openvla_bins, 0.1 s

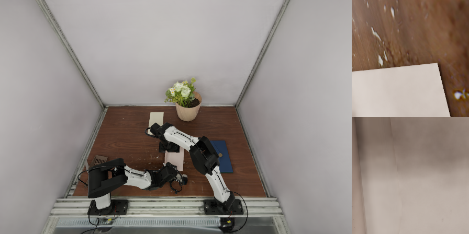R -31 219 911, 15 59 79, 99 -4 -16, 80. L -6 316 891, 42 -8 90, -27 94 21, 0. Camera 903, -1 -63 -77

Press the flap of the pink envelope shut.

132 129 130 128 129 128 224 128 128 128 128 128 128 0
